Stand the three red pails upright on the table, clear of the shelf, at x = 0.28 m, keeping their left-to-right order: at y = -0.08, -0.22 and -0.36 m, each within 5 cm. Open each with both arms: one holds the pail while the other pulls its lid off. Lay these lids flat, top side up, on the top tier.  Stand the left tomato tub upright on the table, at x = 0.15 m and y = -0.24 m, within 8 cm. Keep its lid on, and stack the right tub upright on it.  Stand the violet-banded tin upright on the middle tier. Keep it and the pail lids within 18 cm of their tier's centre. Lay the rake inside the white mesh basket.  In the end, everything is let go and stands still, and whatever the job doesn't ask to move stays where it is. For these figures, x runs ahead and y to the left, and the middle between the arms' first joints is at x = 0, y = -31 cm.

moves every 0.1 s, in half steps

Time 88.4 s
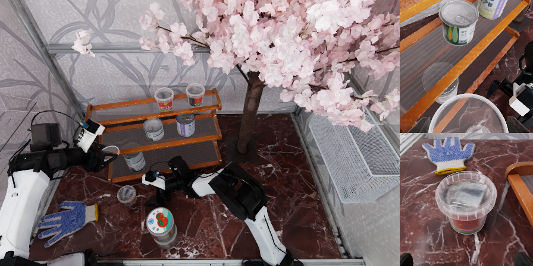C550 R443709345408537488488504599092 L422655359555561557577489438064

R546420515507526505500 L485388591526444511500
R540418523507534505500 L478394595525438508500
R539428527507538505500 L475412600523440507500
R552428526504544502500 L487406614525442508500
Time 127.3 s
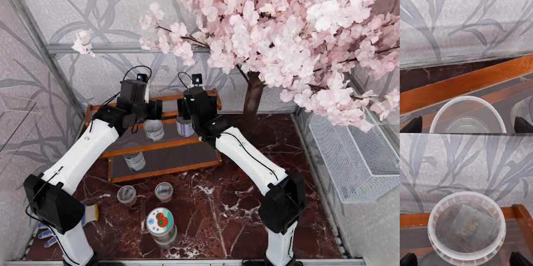C550 R494637404490535593599501510085 L452645404511557582599500487078

R497554570494502498500 L497454471
R499546549 L491452444500516500516
R499534532 L485460422499530502516
R499522519 L482484403497544503508
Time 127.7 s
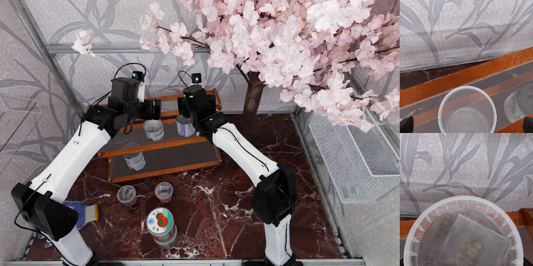C550 R494642410491537592600501510085 L451638399515555582598499482093

R497516516 L485498402497552503500
R499516517499500497495 L489512408496556505500
R500516515499500497495 L498518412498560504500
R500518515499500497490 L508524414498564504500
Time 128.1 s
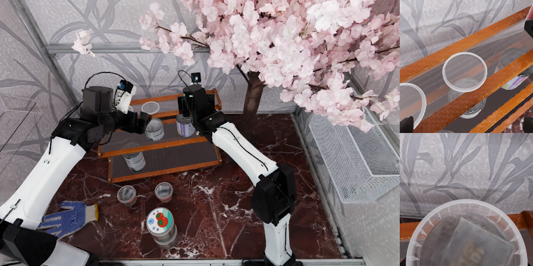C550 R493642411490537593599501510079 L445637383534556576591500459093

R502516512498500499490 L511526411499566502500
R501512507498500499490 L519538413499566502500
R501504503500500500490 L526554411497566501500
R500498500500500500490 L535574417496564500500
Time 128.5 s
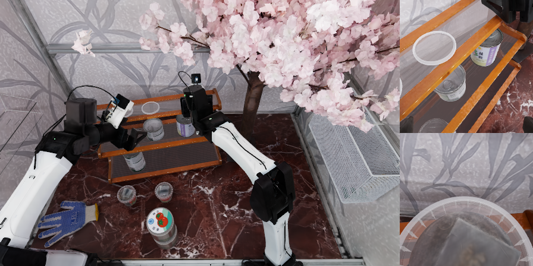C550 R494644412491537592599500510064 L445641372553556564576502435093

R501498498500500500490 L538580425496560498500
R501500498500500500490 L534568440499550497500
R501488498500500500490 L532560444502548496500
R501478498500500500490 L530552450504544495500
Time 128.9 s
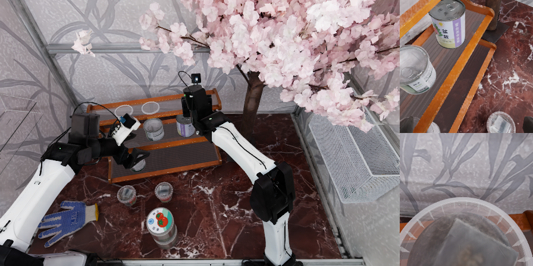C550 R494643412490537592599500510058 L449654363566558548559500419093

R501470498500500500495 L527552451504542495500
R502476496500500500495 L523536462504532495500
R502486494498500499495 L518528467502528494500
R502494494495500496505 L518524468502524494500
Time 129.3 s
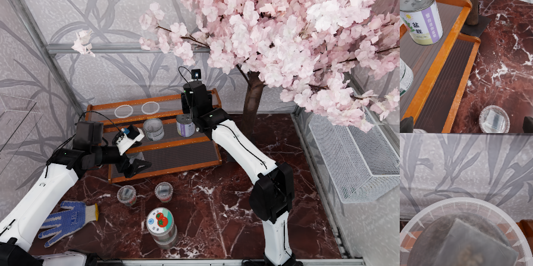C550 R493639412490536593599501510058 L451659359572557540548501412093

R502492494 L516528468500524496500
R502488496 L513528469499522497500
R502492494 L512524471497518497500
R502496496 L512524472497516497500
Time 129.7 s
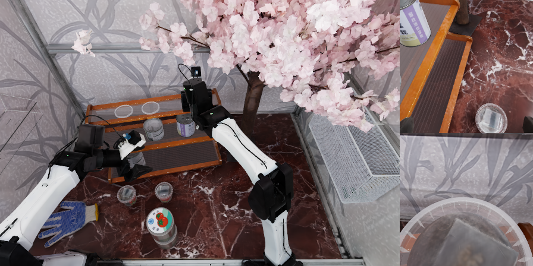C550 R493637412490536593599501510058 L452663356575556535540503409093

R502498496 L511526474495516496500
R502498496 L511524474495516496500
R502496496 L511524474495516496500
R502496496 L509522478493512495500
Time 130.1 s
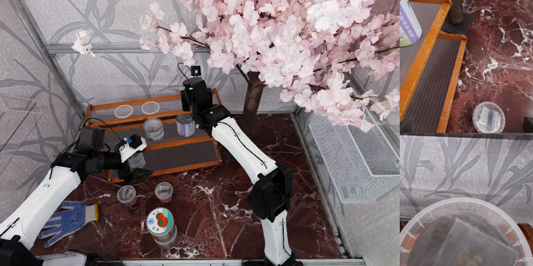C550 R493636412490537593599500510058 L453665354577555532536504407093

R502498496 L509518480493510495500
R502500496 L507514483493508495500
R502502496 L507514483493506497500
L506514485491506496500
